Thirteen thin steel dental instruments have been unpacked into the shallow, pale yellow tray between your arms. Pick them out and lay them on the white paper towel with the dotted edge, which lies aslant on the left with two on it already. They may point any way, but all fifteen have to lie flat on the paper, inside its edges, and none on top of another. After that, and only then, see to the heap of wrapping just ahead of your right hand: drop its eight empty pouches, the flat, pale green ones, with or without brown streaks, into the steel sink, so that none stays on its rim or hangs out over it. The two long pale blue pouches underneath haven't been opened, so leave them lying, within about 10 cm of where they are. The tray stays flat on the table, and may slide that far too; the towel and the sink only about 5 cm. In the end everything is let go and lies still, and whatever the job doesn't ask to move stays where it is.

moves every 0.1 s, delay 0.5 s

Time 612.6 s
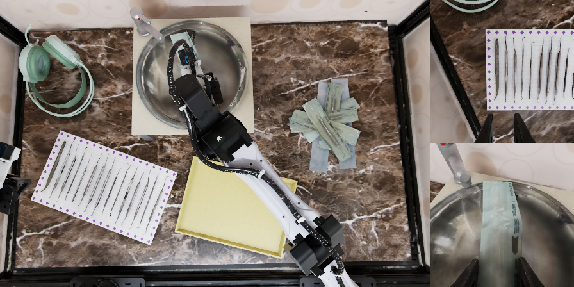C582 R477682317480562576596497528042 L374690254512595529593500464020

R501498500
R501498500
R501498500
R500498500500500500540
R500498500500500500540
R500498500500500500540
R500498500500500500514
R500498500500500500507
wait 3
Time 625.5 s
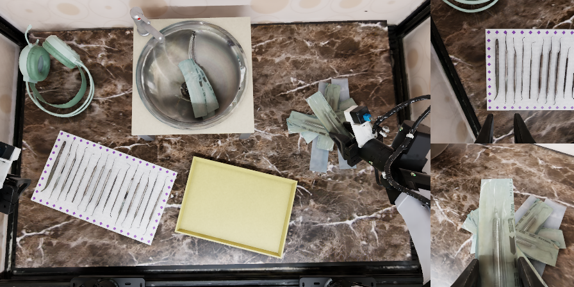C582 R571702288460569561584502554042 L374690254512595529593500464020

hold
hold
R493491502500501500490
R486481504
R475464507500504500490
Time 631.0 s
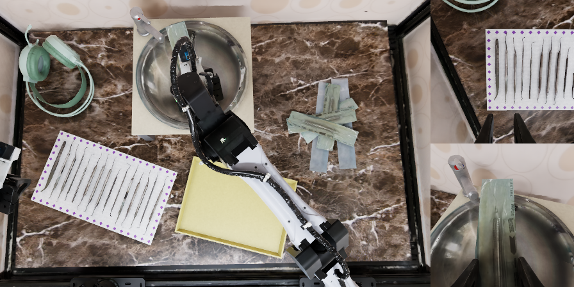C582 R477677317478559578596498529042 L374690254512595529593500464020

R500494500
R500494500
R500494500
R500495500
R500495500
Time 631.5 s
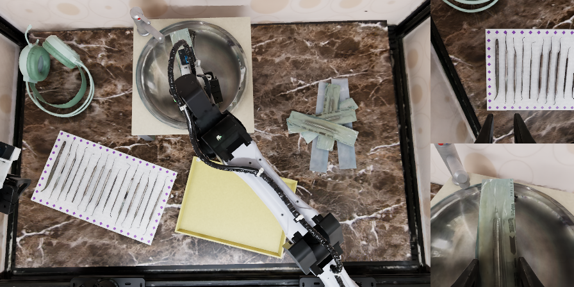C582 R477683318480561577596497527042 L374690254512595529593500464020

R500495500
R500495500
R500495500
R500495500501500501540
R500495500501500501540
R500495500501500501540
R500496500500500501515
R500496499500500500508
R500496499
R500496499
R500496499
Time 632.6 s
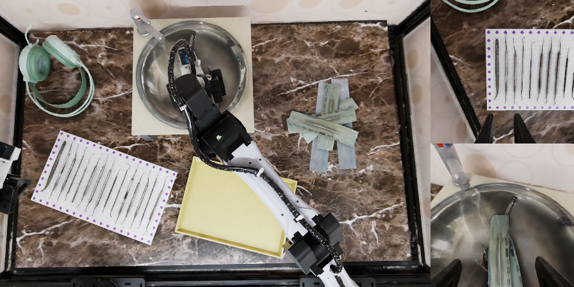C582 R477683318480561577596497527087 L374690254512595529593500464020

R500497499
R500498499
R507489492500496500500
R513479484500493500500
R528469476499489499500
R539458474501485500500
R544465481502485501500
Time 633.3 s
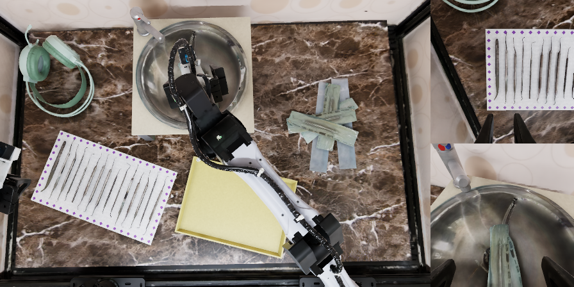C582 R477682318480561577596497527094 L374690254512595529593500464020

R546478489501485500500
R540494493500485500500
R537509494499484498500
R536515493498483498500
R536511494499483499500
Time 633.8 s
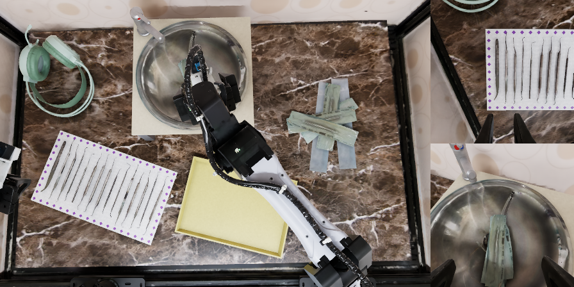C582 R488670308473562573593497537094 L374690254512595529593500464020

R537506495500483500500
R537505494501483500500
R536506493501483500500
R536510491500482500500
R536513490500482499500
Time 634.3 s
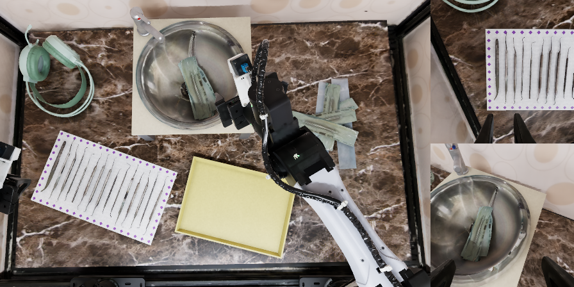C582 R507669306465564568588497547094 L374690254512595529593500464020

R536515488499482499500
R536520485498481499500
R535524483497481500500
R534527481496481500500
R532531480496481500500
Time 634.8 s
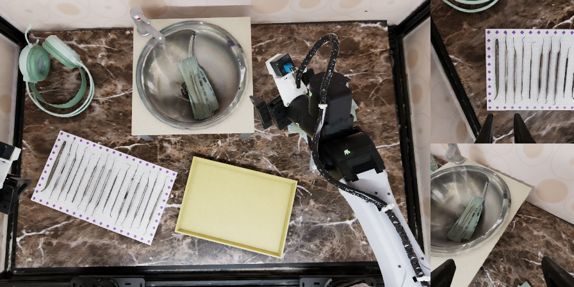C582 R525667306457563565582497558094 L374690254512595529593500464020

R530533479496481500500
R528539478495481501500
R527545477494481501500
R526552477493481502500
R524558477491482503500
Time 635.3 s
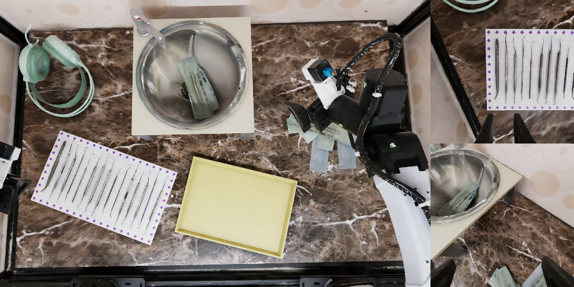C582 R543671304450564559573494568094 L374690254512595529593500464020

R524560476491482503500
R523558475491482504500
R523554475492482504500
R523551475492483505500
R520543477494484506500
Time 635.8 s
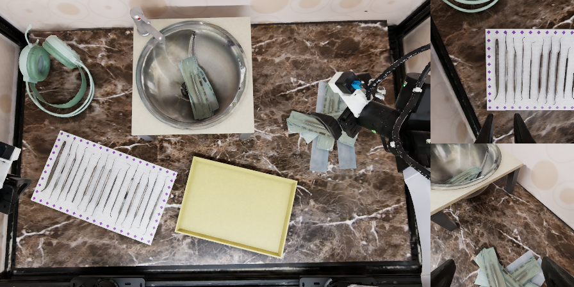C582 R557678301444565552561490578094 L374690254512595529593500464020

R516536478495485506500
R511531479495487507500
R504525481494490508500
R502523482493492508500
R501522483493493509500
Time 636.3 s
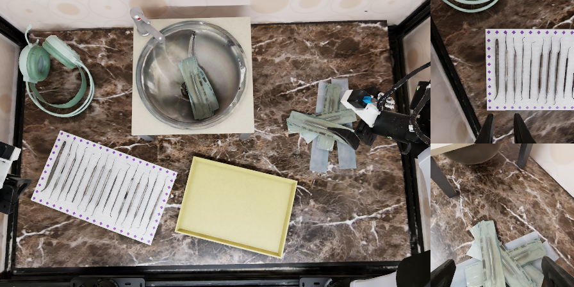C582 R570694296440569540549492587094 L374690254512595529593500464020

R502522484493494509500
R502522483492495509500
R500521483492496509500
R499520484492496509500
R499520484492496509500
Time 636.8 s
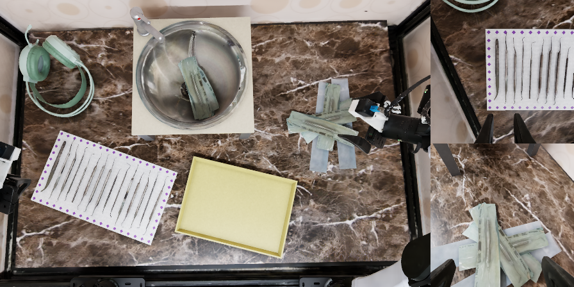C582 R576699294438570534539489592094 L374690254512595529593500464020

R500520484491497510500
R498519484491498510500
R496517484491499510500
R493514485491499510500
R493514486491499510500
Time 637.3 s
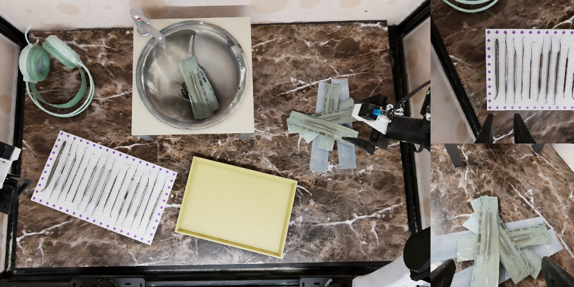C582 R579702294437571532534489593094 L374690254512595529593500464020

R493514486491499510500
R493514486491500510500
R494513487492500509500
R495507490495500506500
R496503493497500504500
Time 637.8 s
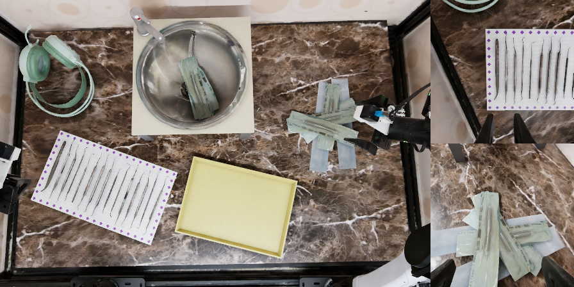C582 R580703293436571531533489594094 L374690254512595529593500464020

R496502495498500502500
R498502497
R499502498
hold
hold
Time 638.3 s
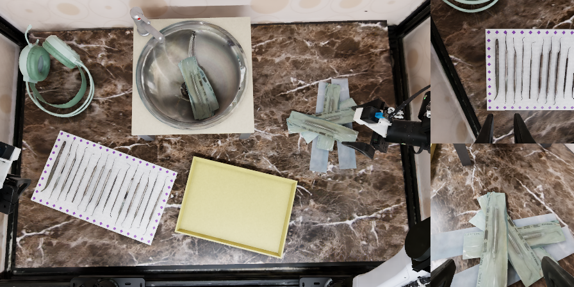C582 R579706290431567526533497594094 L374690254512595529593500464020

hold
hold
hold
hold
R501499502
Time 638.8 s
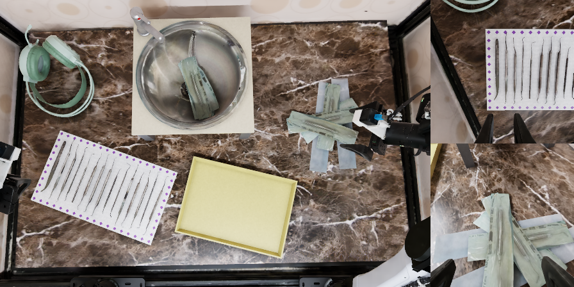C582 R578707289430567525533499594094 L374690254512595529593500464020

R501499501
R501499501
R491508506500500499481
R483515509500500500481
R484515508500500500489
R485520507
R491523507
R495522505
R496522504
R496519503
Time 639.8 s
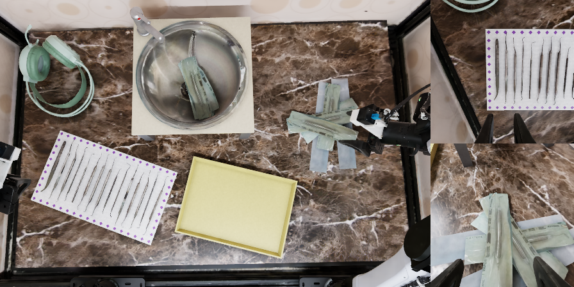C582 R575709291430567526533498594075 L374690254512595529593500464020

R496516502
R496515501
R496515501
R496514501
R496515500
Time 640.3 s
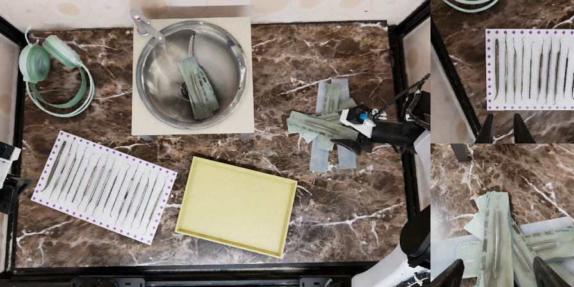C582 R574715292431567527534497594075 L374690254512595529593500464020

R496515500
R496515499
R496512500
R496509500
R496507500
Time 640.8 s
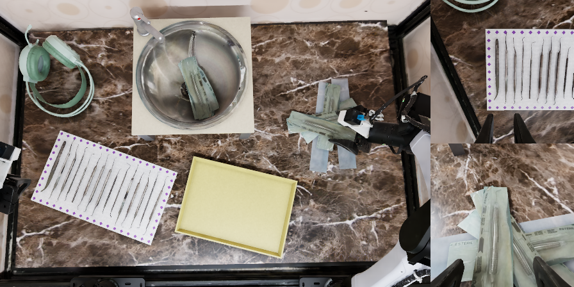C582 R574718292431567527534497594075 L374690254512595529593500464020

R496506500
R496506499
R496506499
R498503499
R498503499
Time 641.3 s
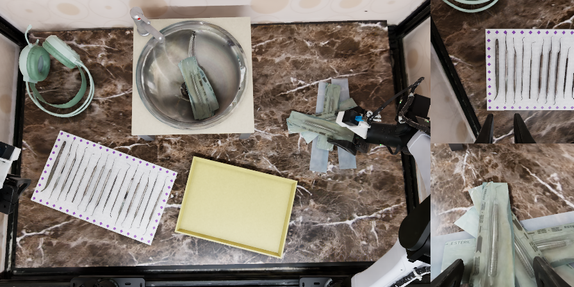C582 R574721292431567527534497594075 L374690254512595529593500464020

R499503499
R499503499
R499503499
R500503498
R500503498
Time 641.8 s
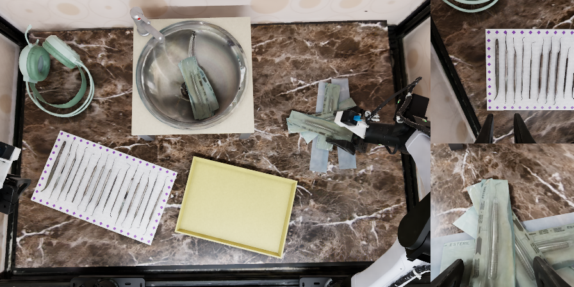C582 R573721293430567527534497594075 L374690254512595529593500464020

R500502498
R500502498
R500502498
R500502499
R500502499499500499460
R500502499499500499460
R501502498498500499472
R502502498498500499486
R502502498498500499487
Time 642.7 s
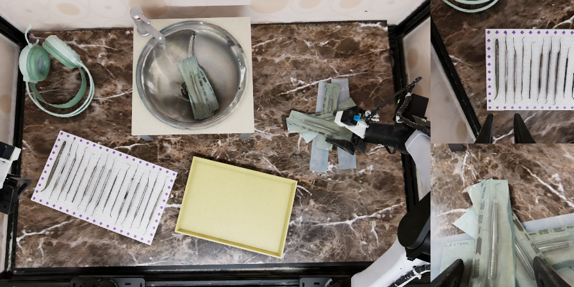C582 R573721293430566527534497594075 L374690254512595529593500464020

R502502498498500499487
R502502498
R502502498
R499492499
R497482499
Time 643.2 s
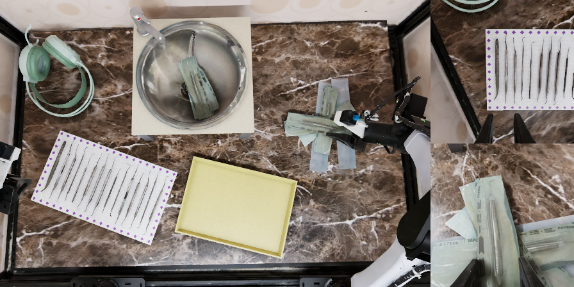C582 R573721293430566527533498594043 L374690254512595529593500464020

R495465500
R494448502
R495434505504501500490
R497422509508501500490
R499430512511501501490
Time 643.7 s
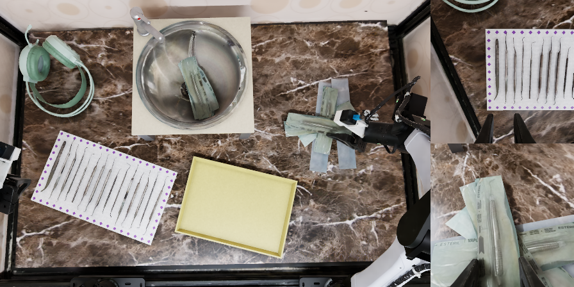C582 R572721292430567525533500594043 L374690254512595529593500464020

R499445511511500501490
R498462508510500502490
R498469508510500502490
R498469510511500502490
R498469511512500502490
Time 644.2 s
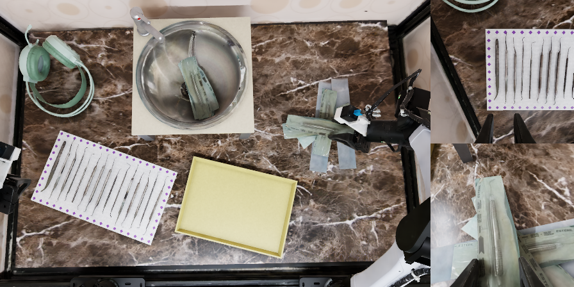C582 R571711291432570520534506594043 L374690254512595529593500464020

R498470511511500502490
R498474510510500502490
R498482509508500503490
R499493506504500502490
R499499503
